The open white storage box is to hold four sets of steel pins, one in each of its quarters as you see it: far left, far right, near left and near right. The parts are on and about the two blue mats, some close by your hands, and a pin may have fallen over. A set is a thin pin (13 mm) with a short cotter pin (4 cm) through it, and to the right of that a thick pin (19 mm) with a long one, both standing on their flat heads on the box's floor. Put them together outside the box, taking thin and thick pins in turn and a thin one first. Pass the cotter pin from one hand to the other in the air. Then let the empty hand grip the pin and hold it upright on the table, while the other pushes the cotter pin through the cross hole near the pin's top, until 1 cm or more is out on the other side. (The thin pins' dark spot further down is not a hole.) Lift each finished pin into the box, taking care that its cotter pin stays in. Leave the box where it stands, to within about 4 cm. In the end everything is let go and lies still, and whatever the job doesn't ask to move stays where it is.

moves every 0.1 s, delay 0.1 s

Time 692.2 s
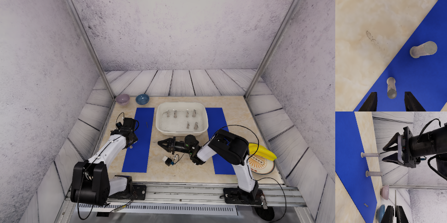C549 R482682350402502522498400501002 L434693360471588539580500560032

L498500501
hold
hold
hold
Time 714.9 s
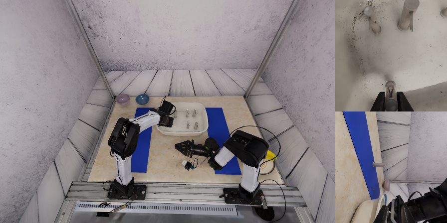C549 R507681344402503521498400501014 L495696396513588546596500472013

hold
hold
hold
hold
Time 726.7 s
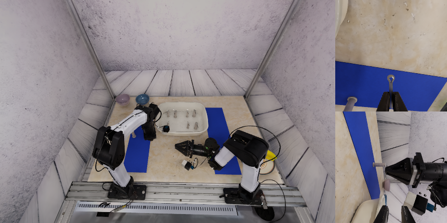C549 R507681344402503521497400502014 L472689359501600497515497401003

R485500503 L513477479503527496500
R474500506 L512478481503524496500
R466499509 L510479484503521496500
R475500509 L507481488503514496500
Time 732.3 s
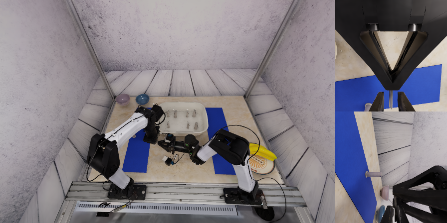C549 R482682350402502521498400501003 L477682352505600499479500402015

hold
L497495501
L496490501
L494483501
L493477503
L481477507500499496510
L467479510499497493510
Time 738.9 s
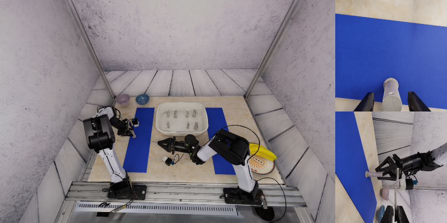C549 R482682350402502521498400501003 L435701380550587505509500400040

R500500500500500500490 L500500500500500500492
L500500499500500500492
L500500500500500500484
L500500500500500500484
L500499500500500500484
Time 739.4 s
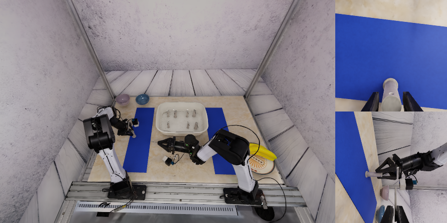C549 R482682350402502521498400501003 L435701380550587504510500400024

L500499500500500500487
L500499500500500500488
L500499500500500500492
L500499500500500500492
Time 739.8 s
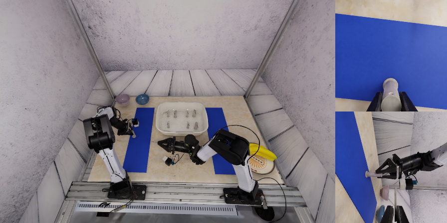C549 R482682350402502521498400501003 L435701380550587504510500400019

R498514499500493500497 L500492500500500500492
R497528498500485499497 L500484500
R496537497499480498497 L509482488
R498542494499479497497 L517480477
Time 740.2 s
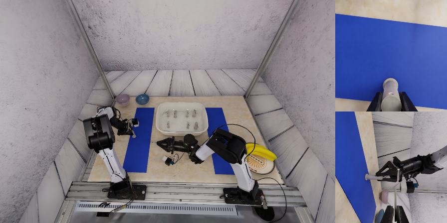C549 R481685351401502515498400500003 L435701379550587504510499400019

R499534489500479498497 L524479469
R498520487501483499497 L527477467
R500511488501488500497 L529478470504501501490
R502506490500493500497 L527481472504501501490
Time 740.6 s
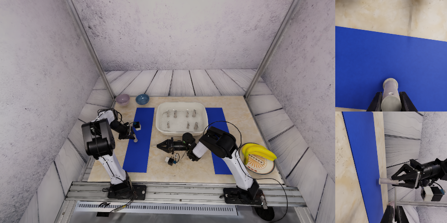C549 R480694351400504502496400502003 L440698370550586502510496401019

R503506494500495499497 L527484471504502501490
R503508495499497499497 L528486471504503501490
R503509496499497498497 L528488470504503500490
R502509498 L526495473503507500490
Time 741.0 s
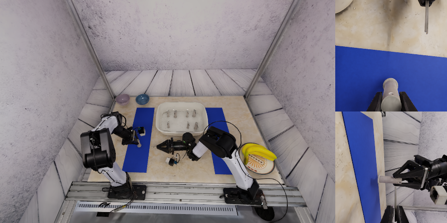C549 R480693349400503496497400500003 L450694357549587501508497400019

R502508498 L522501477503509500490
R501506499 L519504482503510500490
R500503499 L514502488504508500490
R496503500 L508503496505506500490
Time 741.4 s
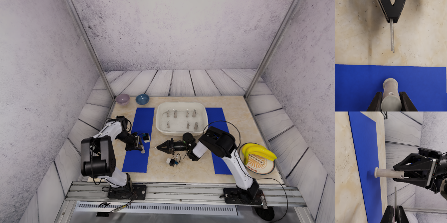C549 R480695348400503495497400500003 L457696348549587495500494400019

R492504500 L504505502506504500490
R492503500 L503504504506503500490
R491502501 L502505504505503500490
R489502499 L502504504505503500490
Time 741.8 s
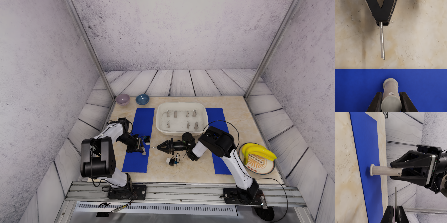C549 R480695349400504495496400500003 L458698347549587496499496400019

R490502499 L503503503504503500490
R491502499 L503503502503503500490
R492502501 L503503503503503500490
R492501502 L503504502503503499490
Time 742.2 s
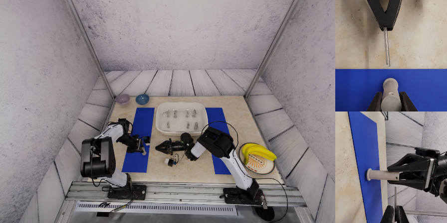C549 R478696348400504493496400500003 L458700348549587497498497400019

R493501502 L503505501502503499490
R495501501 L503505501502503500490
R496501501 L503504502502502501490
R497501501 L504504502502502502490
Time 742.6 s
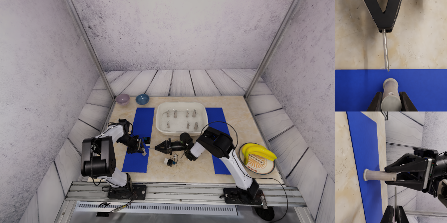C549 R477696348400504493496400500003 L458701347549587497498497400019

R497501501 L504504502502502503490
R498500501 L504504503503503503490
L504504502503503503490
L503504502503503502490
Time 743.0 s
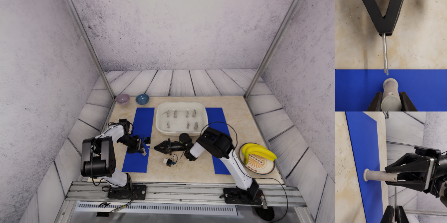C549 R476696349400504495496400501003 L458701347548588497499497400019

L503504503503503502490
L503504502503503502490
L503504503503503502490
L503504502503503502490
L503504502503503502490
L503504502503503502490
L503504502503503502490
L503504502503503502490
L503504502503503502490
L503504502503503502490
R499500499 L503504502503503502490
R497500499 L503504502503503502490
R496500498 L503504502503503501490
R495501498 L503504502503503501490
R495502499 L503504502503503501490
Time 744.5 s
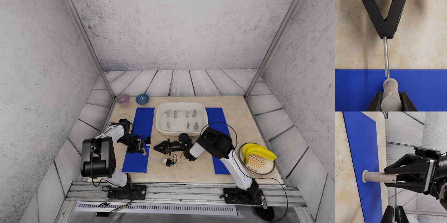C549 R475696348400504494496400500003 L458701347548588497499497400019

R495503500 L503504502503503501490
R495503500 L503504502503503501490
R496503500 L503504502502503501490
R497504501 L503504502502503501490
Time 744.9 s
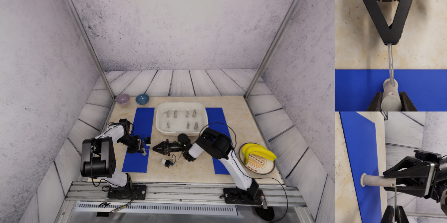C549 R473696347400504494496400500003 L458701347548588497499497400019

R499504502 L503504501502503501490
R500503503 L503504502502503501490
R500502503 L503504501502503501490
R500502503 L503504501502503501490
